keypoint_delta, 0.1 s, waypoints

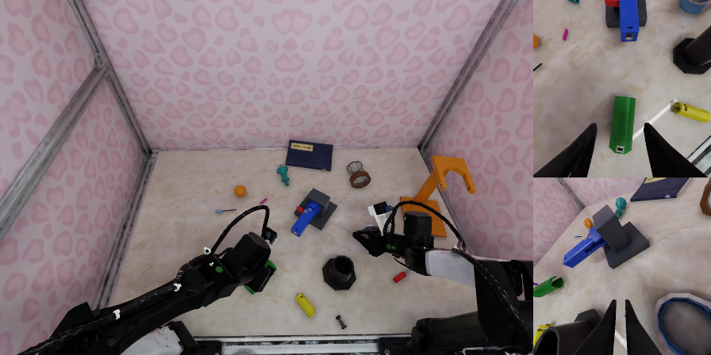R 280 804 423, -65 54 54, 76 43 49, 12. L -23 770 313, 33 82 46, 79 3 -61, 62. Camera 871, 0 78 63, 100 0 0

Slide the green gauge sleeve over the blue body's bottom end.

R500501500503502501496498497 L471508480502509465506514484
